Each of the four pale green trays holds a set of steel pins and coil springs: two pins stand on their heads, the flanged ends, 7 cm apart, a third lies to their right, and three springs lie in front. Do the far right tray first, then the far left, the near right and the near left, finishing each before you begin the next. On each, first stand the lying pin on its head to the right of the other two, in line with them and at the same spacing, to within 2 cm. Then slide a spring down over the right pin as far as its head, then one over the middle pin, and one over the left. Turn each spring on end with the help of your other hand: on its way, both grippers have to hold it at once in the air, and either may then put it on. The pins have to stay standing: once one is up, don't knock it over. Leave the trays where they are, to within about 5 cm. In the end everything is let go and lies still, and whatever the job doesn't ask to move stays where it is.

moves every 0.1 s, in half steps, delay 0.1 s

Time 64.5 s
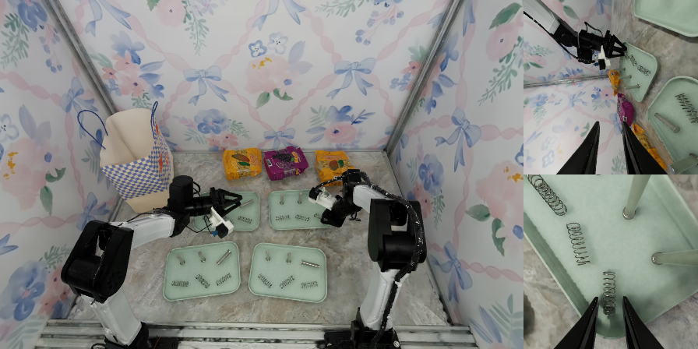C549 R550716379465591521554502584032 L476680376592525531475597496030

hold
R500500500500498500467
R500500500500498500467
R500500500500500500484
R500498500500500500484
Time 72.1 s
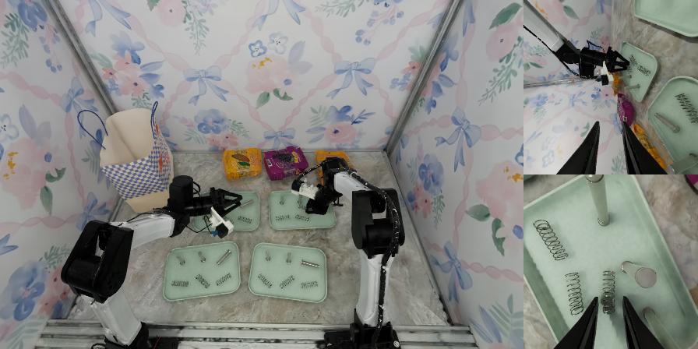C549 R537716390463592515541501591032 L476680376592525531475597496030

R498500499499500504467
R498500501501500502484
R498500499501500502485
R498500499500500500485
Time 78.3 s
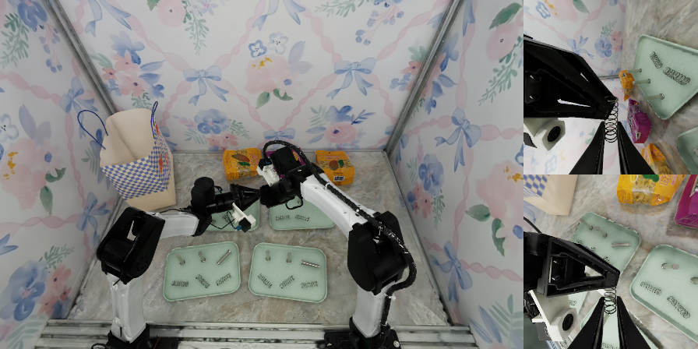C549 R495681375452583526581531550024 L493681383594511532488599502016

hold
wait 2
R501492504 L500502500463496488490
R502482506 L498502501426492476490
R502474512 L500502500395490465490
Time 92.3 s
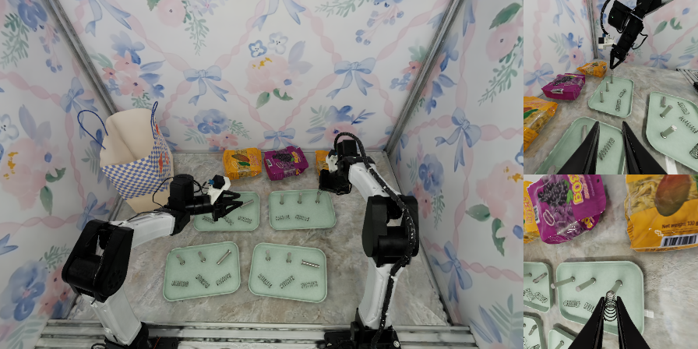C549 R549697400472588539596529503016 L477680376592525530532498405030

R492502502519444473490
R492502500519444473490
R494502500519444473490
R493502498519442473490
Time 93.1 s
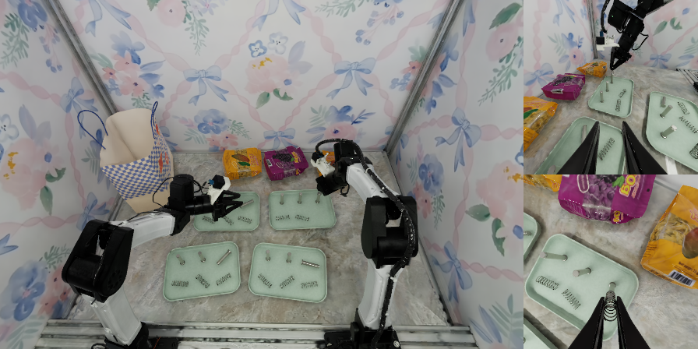C549 R547697400473588539586504551016 L477680376592525530532498405030

R499518502503490497490
R499526502501494498490
R499528502
R499536502
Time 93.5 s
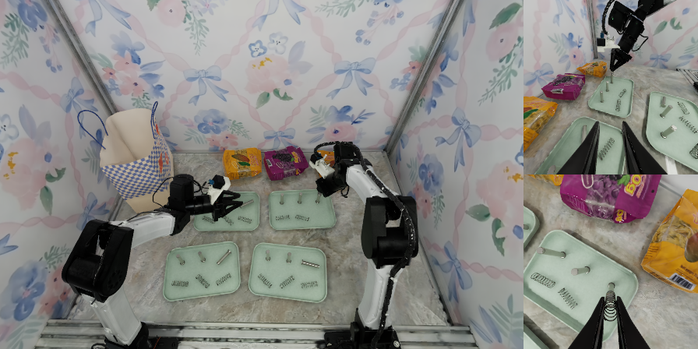C549 R547698400473588539584502554016 L477680376592525530532498405030

R499544502
R499538502
R499540502
R499542502
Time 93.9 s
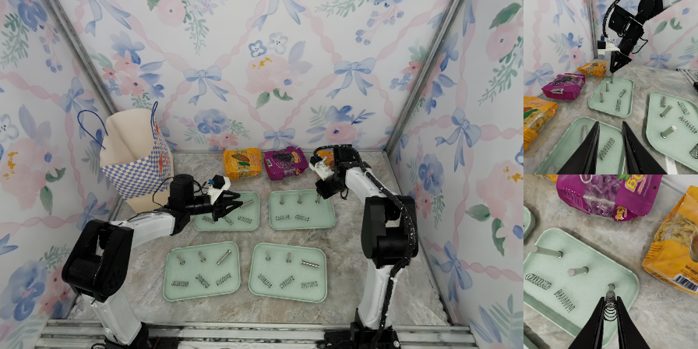C549 R547700400473587540584501554016 L477680376592525530532498405030

R498546501
R498542501
R498544501
R498548501
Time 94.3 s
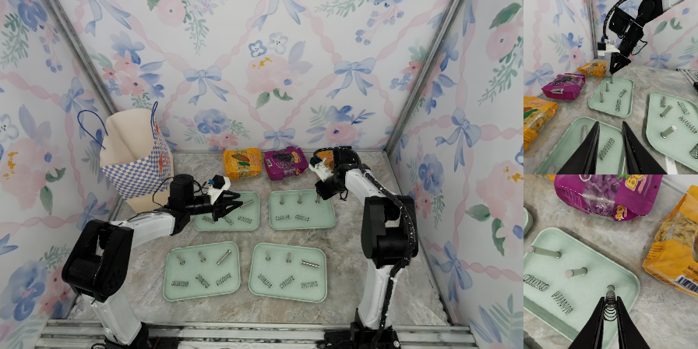C549 R547701400473587541584500554016 L477680376592525530532498405030

R499554498
R499552498
R500548500494496500490
R500544500494496500490
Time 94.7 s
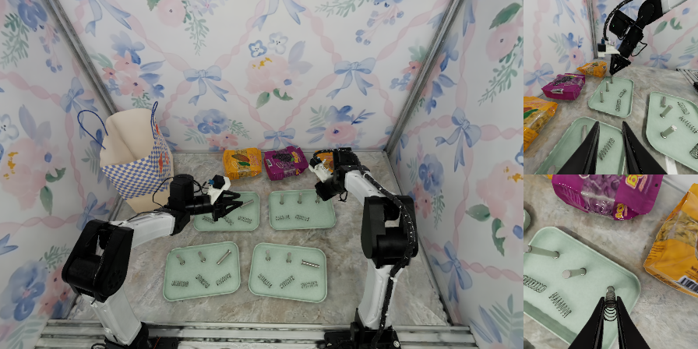C549 R547703400473587542584500554016 L477680376592525530532498405030

R499542498494498500490
R499540498
R499540498494498500490
R499536498494498500490
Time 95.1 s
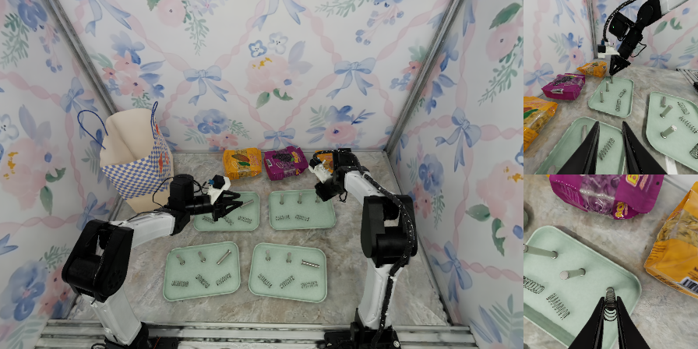C549 R547705400473587541584500555016 L477680376592525530532498405030

R499522498
R499508498
hold
hold
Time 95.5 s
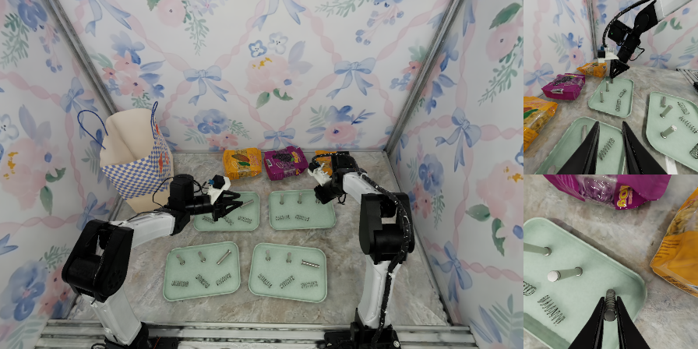C549 R547709400473588539583501555016 L477680376592525530532498405030

R500496500501500502520
R500496500501500502520
R500496500501500502517
hold
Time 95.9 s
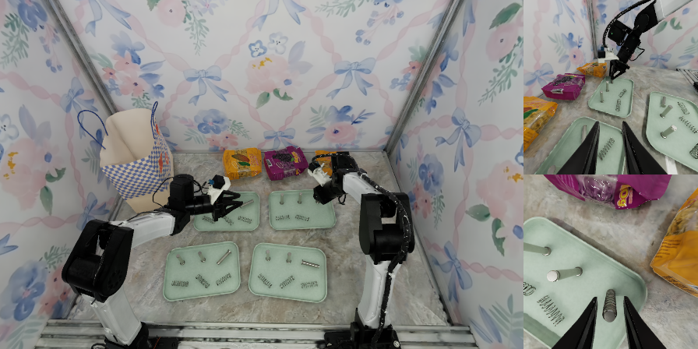C549 R547709400473588539583501555035 L477680376592525530532498405030

hold
hold
hold
hold
hold
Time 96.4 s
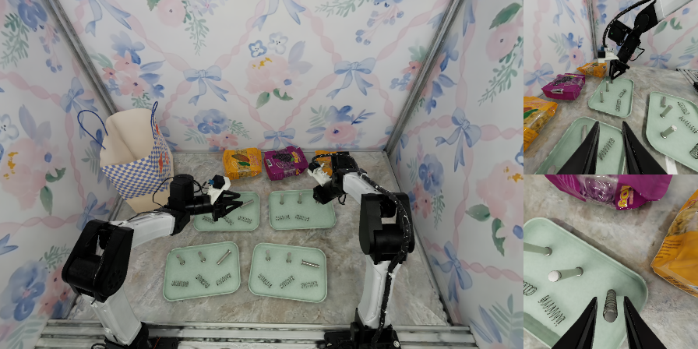C549 R547709400472588539583502555035 L477680376592525530532498405030

hold
R500476500 L500500500544510514500
R500456500 L500500500586522530500
R497428497499492498500 L498500501623530542500
R495400497501484498500 L498502501642536549500
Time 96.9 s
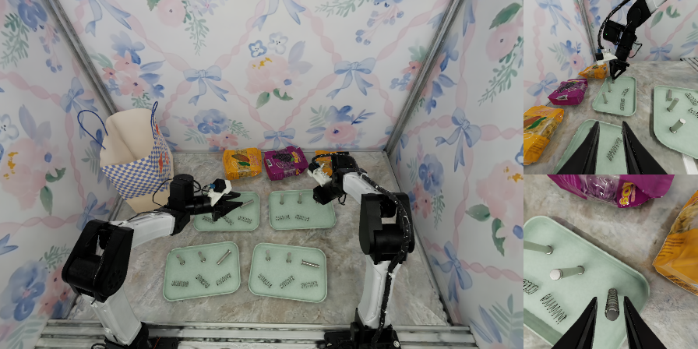C549 R546708399472589537583503556035 L477680377592525531526520405030

R484394482503468497500 L499502498652538553500
R474404456501458496500 L499502498654540554500
R462436430496450495500 L499502498656540553500
R456458417494446493500 L499502498657540555500
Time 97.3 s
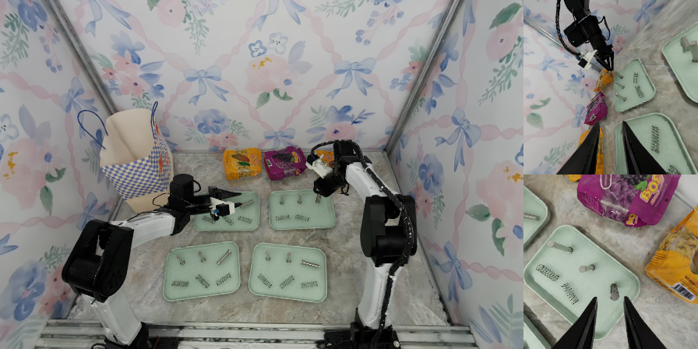C549 R545696398468588535575501566035 L476680377592525531498580440030

R447476414494444493500 L499502498615528541500
R443488413494442495500 L499504498570518525500
R458496431495458497500 L498504499535508512500
R471512444495462497500 L498504499517504507500
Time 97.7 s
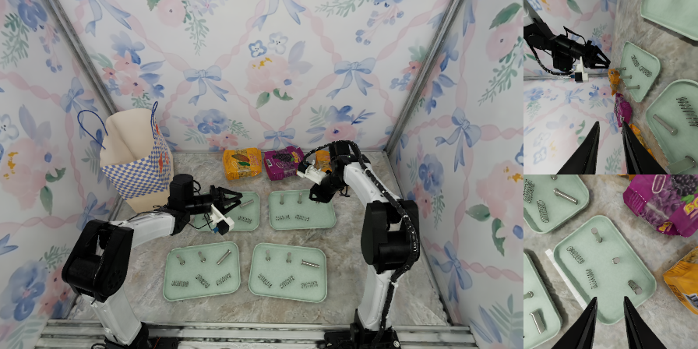C549 R538693388463590524555500583035 L476680377592525531477597491030

R479520456497466497500 L499506496507502504500
R477524459497466497500 L499506496
R478516467498472499500 L499506496
R482516476498478499500 L499506496
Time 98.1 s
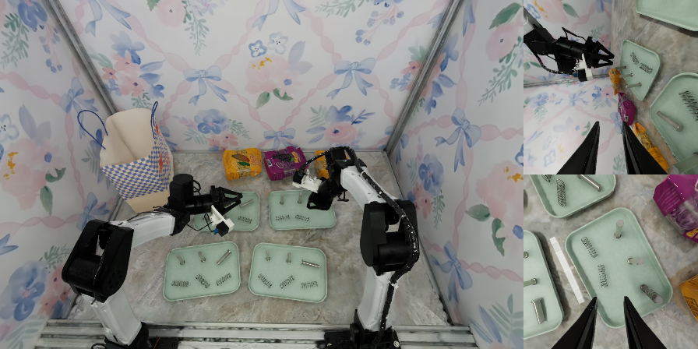C549 R535697382461591517542501591035 L476679377592525532475597497030

R489516483496484499500 L499506496
R491522484496486499500 L499506496
R492524486494488500500 L499506496
R492530486494488500500 L499504496
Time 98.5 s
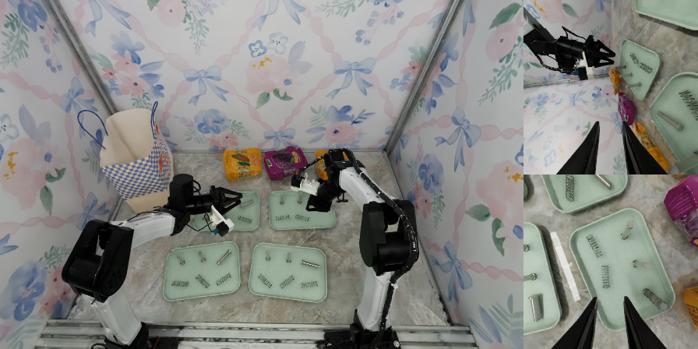C549 R535698381461591516535499594035 L476680377592525532475597498030

R490532488494490500500
R492534488494490500500
R493528490492492500500
R491520490492494500500
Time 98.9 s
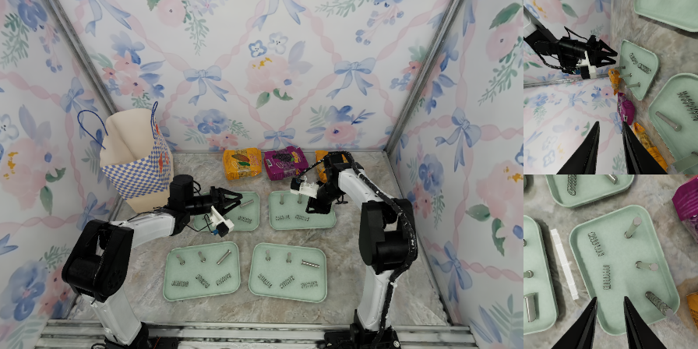C549 R535701381461591514532499595035 L476680377592525532475597497030

R491514490494496500500
R493510492494496502500
R493510492494498502500
R493510490494498500500
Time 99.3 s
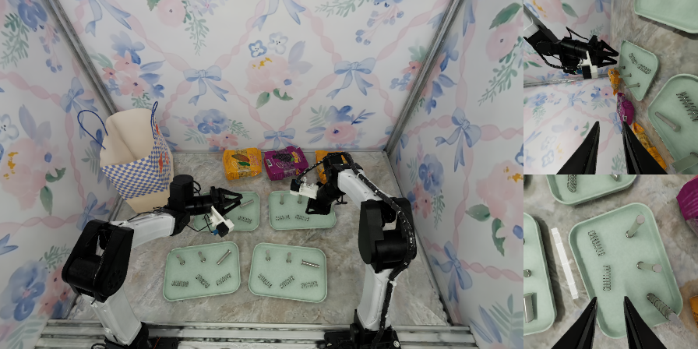C549 R534702381460591513530499595035 L476680377591525531475597496030

R493510492494498500500
R495508491
R496504495
hold
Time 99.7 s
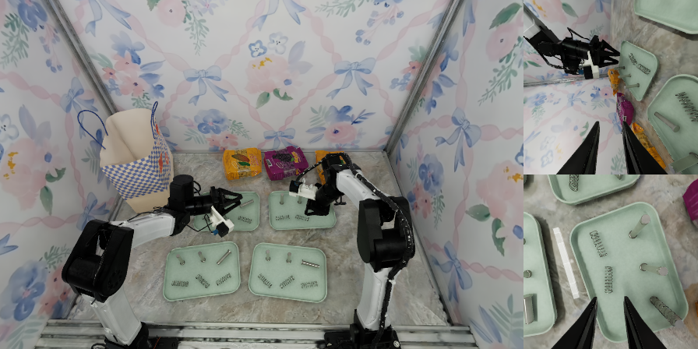C549 R534703380460591511530501596035 L476680377591525531475597496030

hold
R500496500
R499496502
R499496502
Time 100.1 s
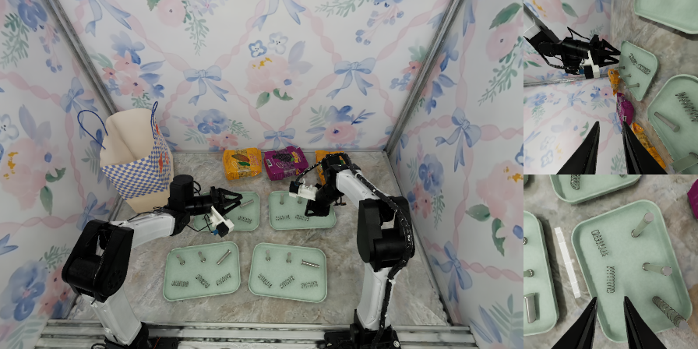C549 R534703379460591510529502596035 L476680377591525531475597496030

R499496504
R499496504
R501496504
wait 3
R498520501500500500495
R498538501500500500495
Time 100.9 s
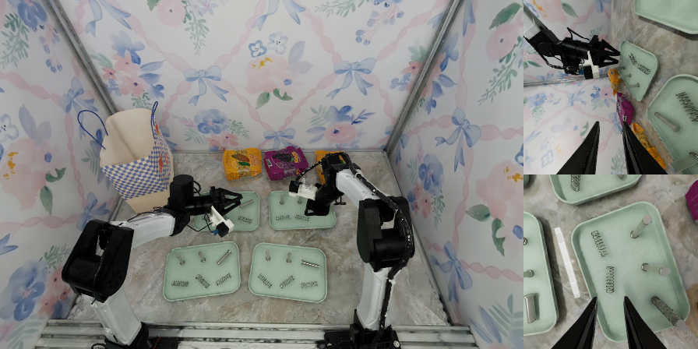C549 R533703380460591510529502596034 L476680377591525531475597496030

R497552497
R498548494
R498544494
R498536499
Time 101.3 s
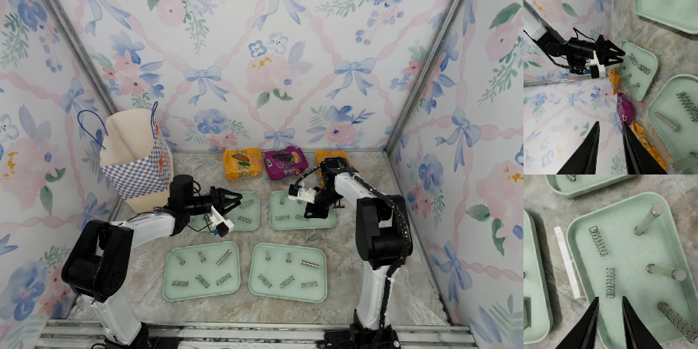C549 R533708380460591510529503596031 L476680377591525531475597496030

R499536496
R499536496
R498534494
R498534494
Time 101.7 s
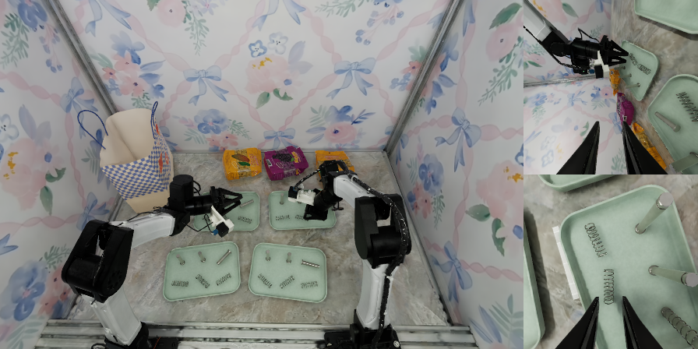C549 R533711380460591511529502596031 L476680377591525531475597496030

R500534492
R500532492
R500524492
R500518494
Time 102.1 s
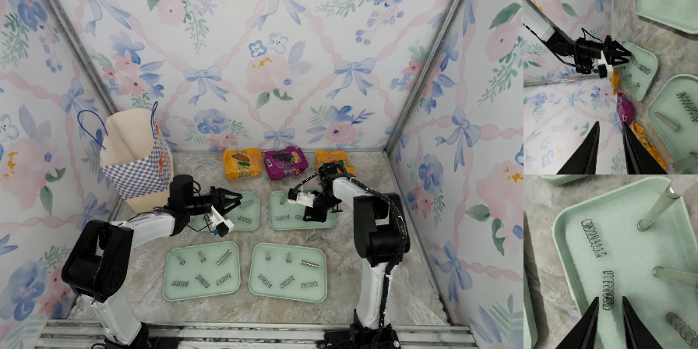C549 R533714380460591511529501596031 L476680377591525531475597496030

R500516492
R500516492
R500516492
R500514492
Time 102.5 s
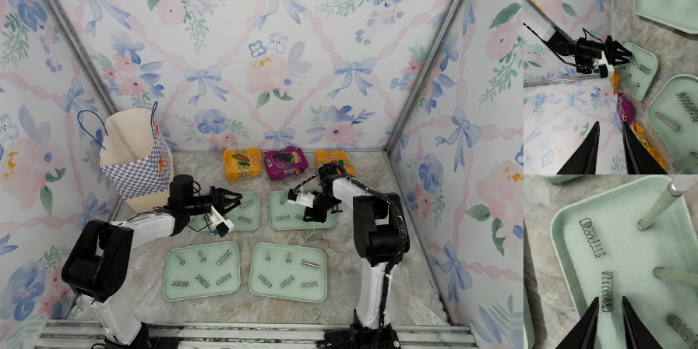C549 R533715380460591511529501596031 L476680377591525531475597496030

R500508494
R501504498
hold
hold
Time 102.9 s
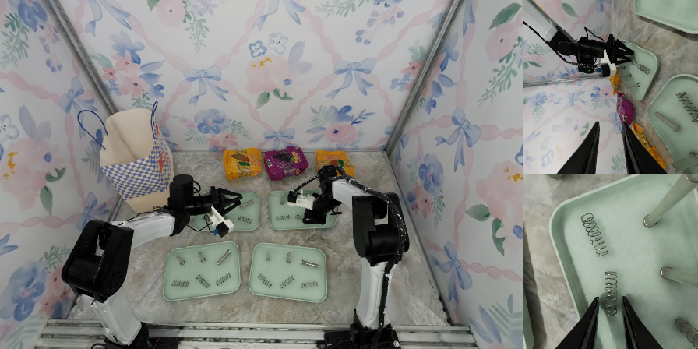C549 R533716379460591510529502596031 L476680377591525531475597496030

hold
hold
R502500499500500500469
R502498499500500500469
R502500499500500500485
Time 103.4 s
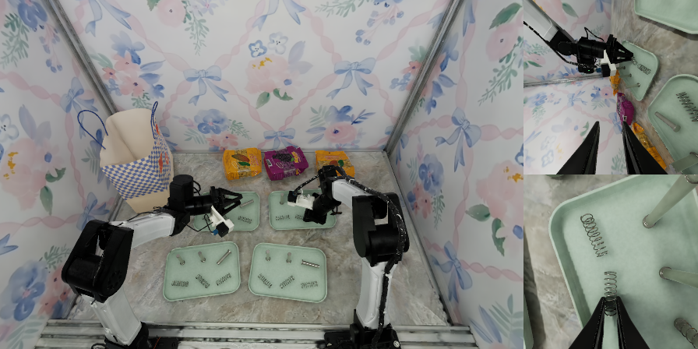C549 R533716379460591510529502596016 L476680377591525531475597496030

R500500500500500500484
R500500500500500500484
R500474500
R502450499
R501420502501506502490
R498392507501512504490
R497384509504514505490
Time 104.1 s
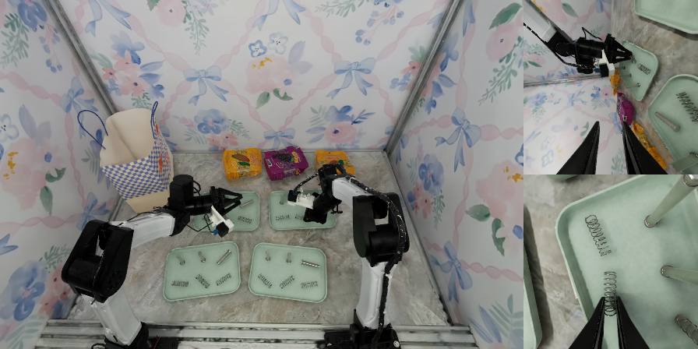C549 R533714378460591508530505595008 L476680377591525531475597496030

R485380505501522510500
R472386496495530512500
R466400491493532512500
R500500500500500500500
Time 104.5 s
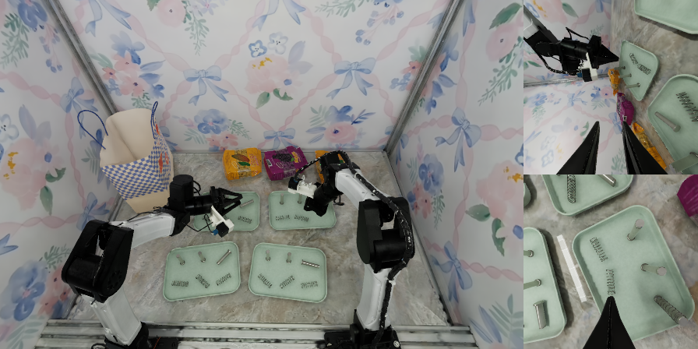C549 R531700380459590511540507592000 L476680377591525531475597496030

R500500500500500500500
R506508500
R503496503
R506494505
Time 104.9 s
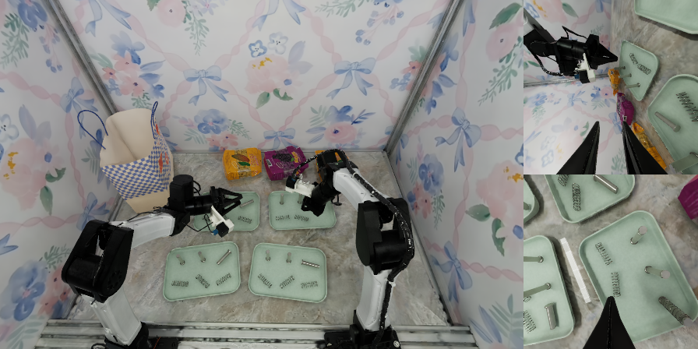C549 R529700379458590510541509591000 L476680377591525531475597496030

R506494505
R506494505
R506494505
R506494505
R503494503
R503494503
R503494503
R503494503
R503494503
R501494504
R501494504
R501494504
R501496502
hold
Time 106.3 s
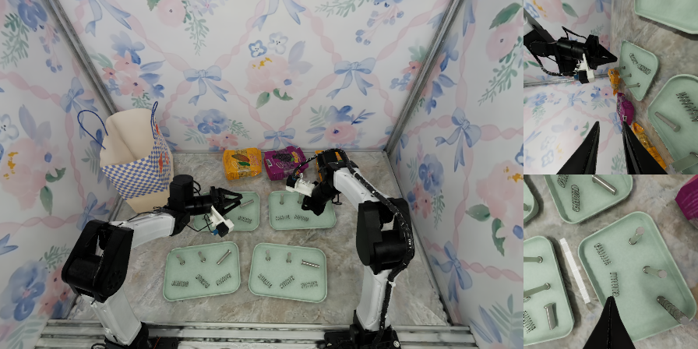C549 R529699379458590511541508591000 L476680377591525531475597496030

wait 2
R509520502503494497530
R518540503507488496530
R519558501508484493520
R518570497506482492500
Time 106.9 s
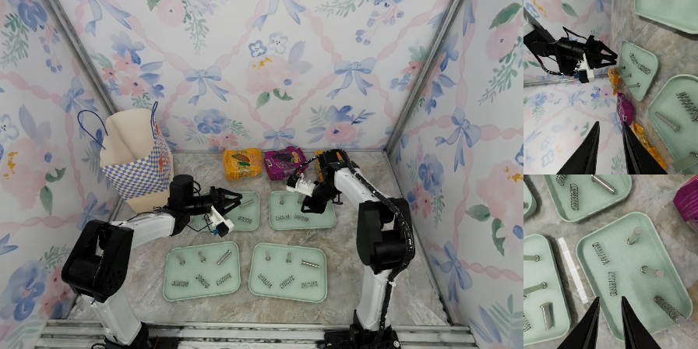C549 R531700380458590512539506592029 L476680377591525531475597496030

R510570497506482492500
R506558500505486494500
R504554499503490495500
R503550497499494496500
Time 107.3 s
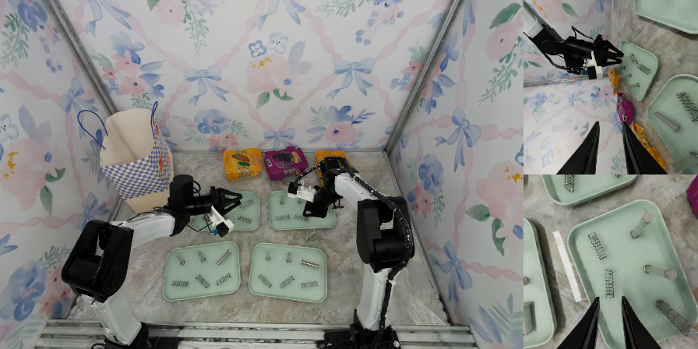C549 R532706380459590513533502594029 L476680377591525531475597496030

R503550495497496497500
R502552491495496497500
R503552489495496497500
R503550489
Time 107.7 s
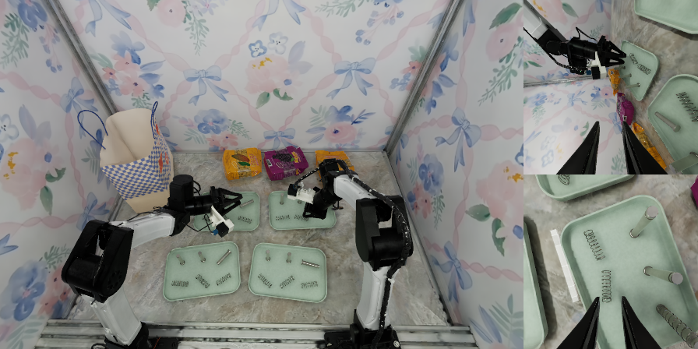C549 R532709381460590513532500595029 L476680377591525531475597496030

R503548489
R503542491
R503538489
R503534489
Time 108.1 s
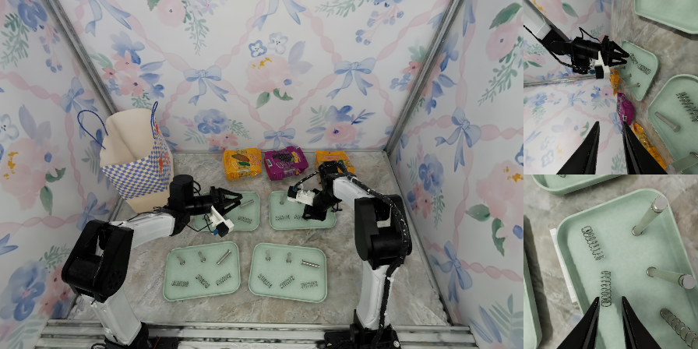C549 R532711381460590514531500595029 L476680377591525531475597496030

R502532487
R502532487495498497500
R502532487495498497500
R502528487495498497500
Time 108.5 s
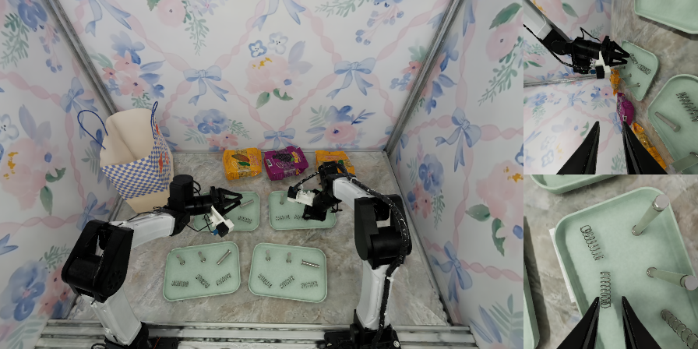C549 R532713381460591513531500595029 L476680377591525531475597496030

R500518494
R499506498
hold
hold
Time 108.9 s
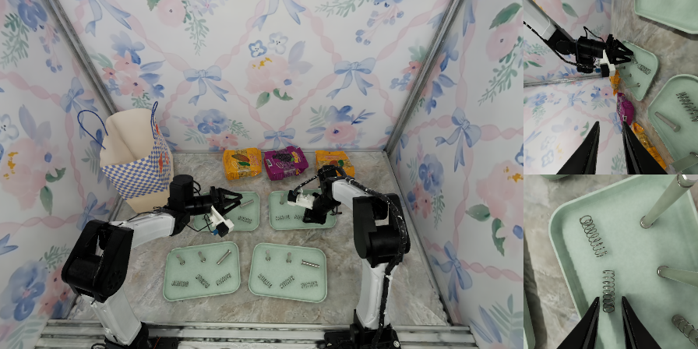C549 R533716379461591512530501595029 L476680377591525531475597496030

hold
hold
R500498500498500501470
R500498500498500501470
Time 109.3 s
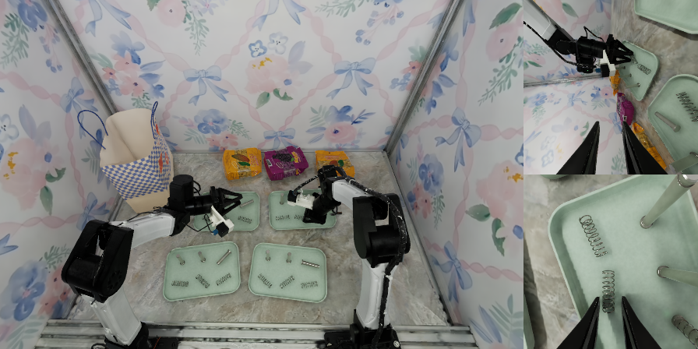C549 R533716379461591512530501595023 L476680377591525531475597496030

R500498500500500500484
R498498501500500500484
R498498501500500500484
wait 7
R501474502
R501450502
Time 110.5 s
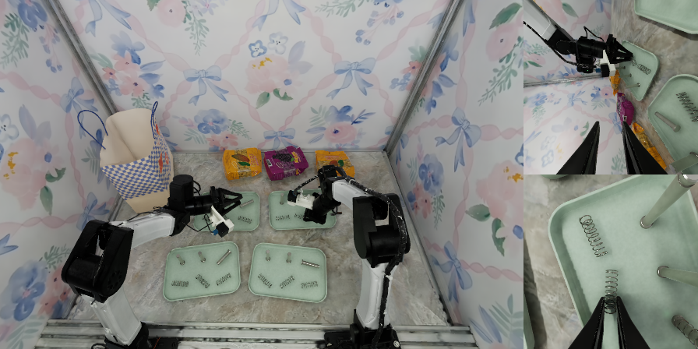C549 R533716379461591511530501595016 L476680377591525531475597496030

R499422502499506502490
R498402501499512504490
R499398496500514506490
R483392493497522509490
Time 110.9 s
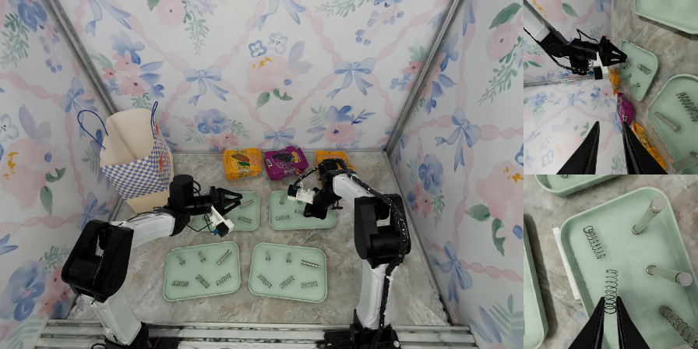C549 R533708381461591511532503595016 L476680377591525531475597496030

R469394488494530514490
R463408488492532515490
R440420482491534517490
R420428482489536520490
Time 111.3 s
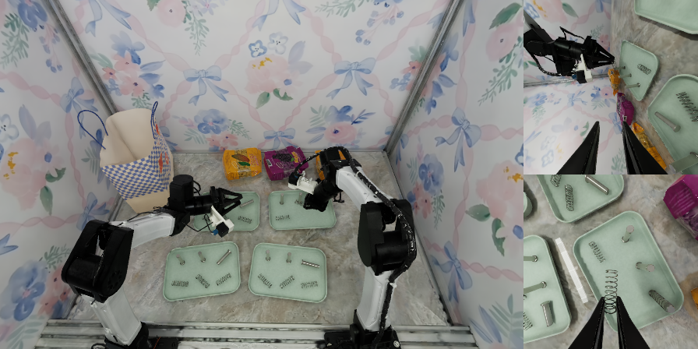C549 R531696381460591514545506589016 L476680377591525531475597496030

R416436484491536519490
R411438489494538521490
R410440494496540522490
R416442500500540521490
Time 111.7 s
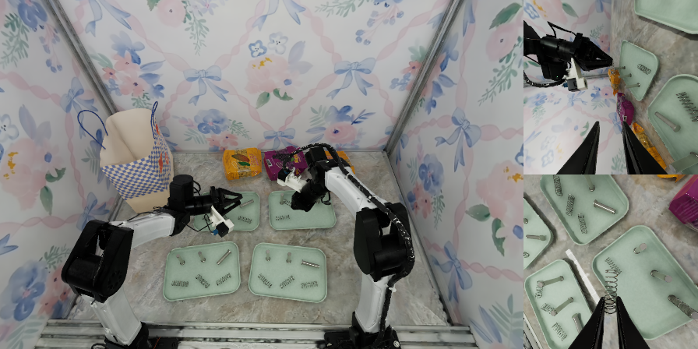C549 R519692377458590513557515581016 L476680377591525531475597496030

R413442501499540519490 L511502503501500496506
R413444501499544519490 L523504506503500491506
R420448505499542517490 L526506509503500489500
R423444508502546520490 L539518511502500485506
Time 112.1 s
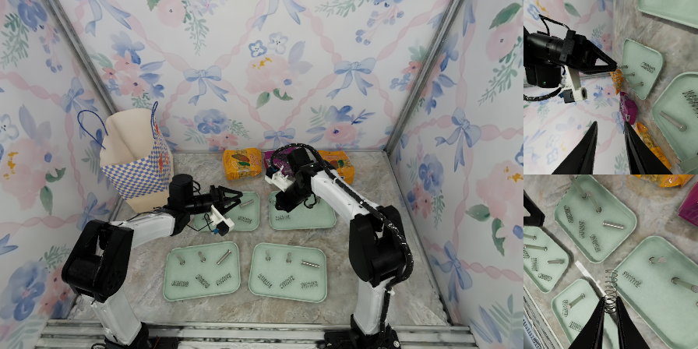C549 R506689374455588515569523569016 L477678378592522532477597499035

R431440512502548520490 L546526513499500484506
R448444516506542519490 L539526513498498486500
R467448516508528514490 L538518516498498488500
R485452519512518511490 L535508519501496489500
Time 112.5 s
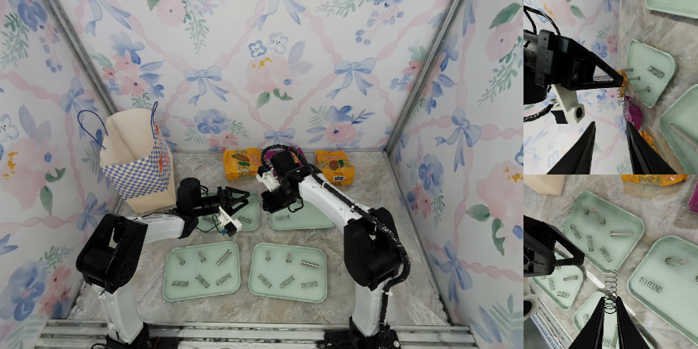C549 R496687373455587519579530553016 L483680379594516531483599501041

R491454519513512509490 L533508519500496492500
R491454517515508508490 L534506521500496494500
R491454517516504510490 L529502520
R490454516516502510490 L527504521
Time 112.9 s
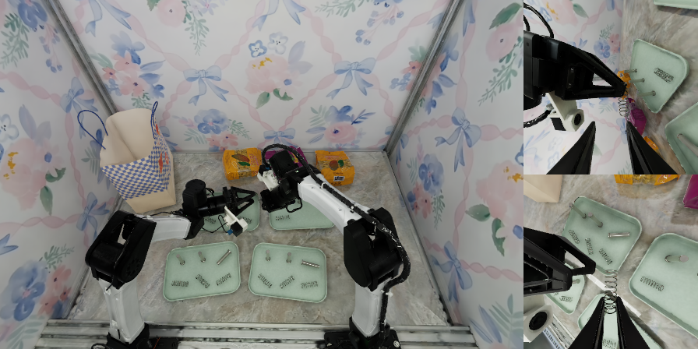C549 R496687374455587521582531548016 L487681380594512532486599502041

R489458514515502508490 L522508518
R492472509510500505490 L522512516
R495488506 L522512516
L524512516494498500500
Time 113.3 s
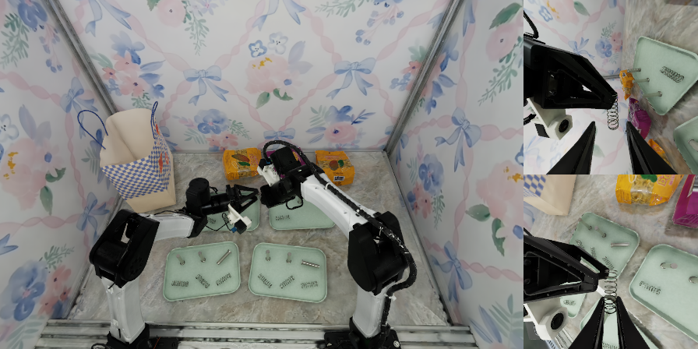C549 R495681376452583527581531550016 L490679381594511532487599504041

R499506498 L519514513494498500500
R499506498 L514518511492498500500
R499506498 L509524510492498500500
R499506498 L509524510492498500500
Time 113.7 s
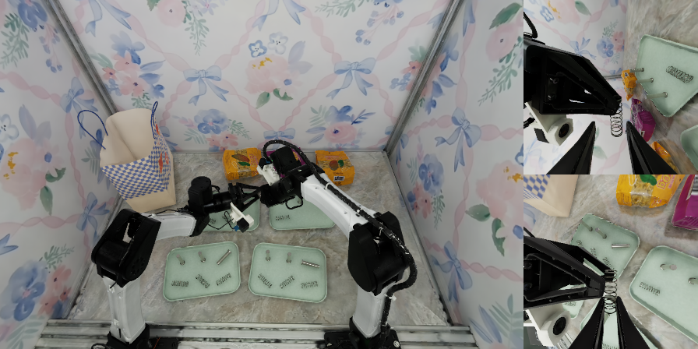C549 R495680376452583527581530550016 L492678382594510532488599505041

R499506498 L509524510492498500500
R499506498 L509522508492498500500
R499506498 L506516507494498500500
R499506498 L503508503
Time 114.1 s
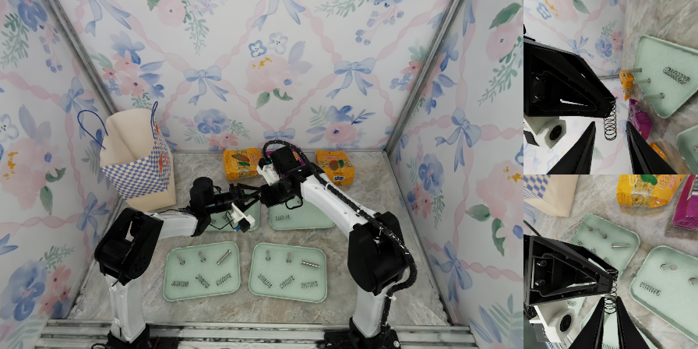C549 R495680376452583527581530550016 L492680383594511533487599502041

R499506498
R500506500
R502506499
R502506499
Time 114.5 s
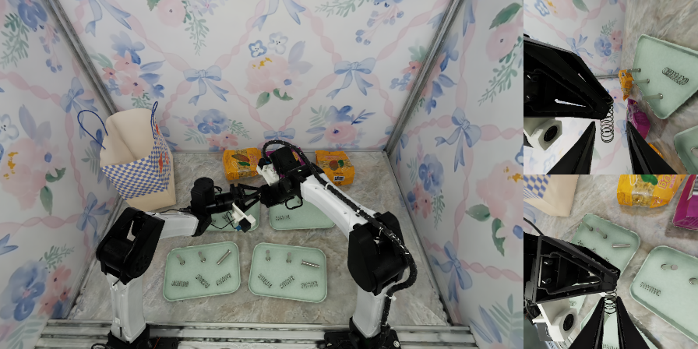C549 R495680376452583527581530550016 L493681383594511533488599501041

R502506499
R502506499 L500500500500502500460
R502504499 L500500500500502500460
L499506498499500502481
L498506501499500502484
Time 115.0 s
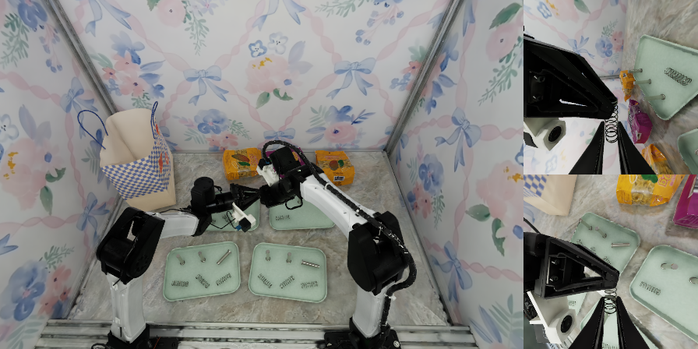C549 R495681375452584527581530550016 L493680383594510532488599502017

L498506501499500502484
L498506501499500502484
R500502500500500500517 L498506501
R500500500500500500517 L498506501
R500500500500500500515 L498506501
hold
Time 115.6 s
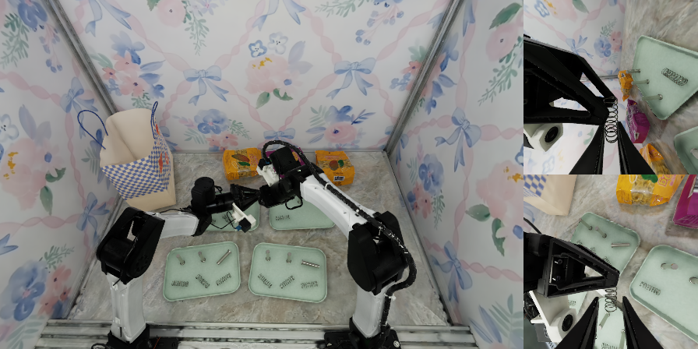C549 R495681375452584527581530550031 L493681383594512532487599500016

L498496501
L498494501
R501492504 L498494501464496486490
R500484506 L500494500427492474490
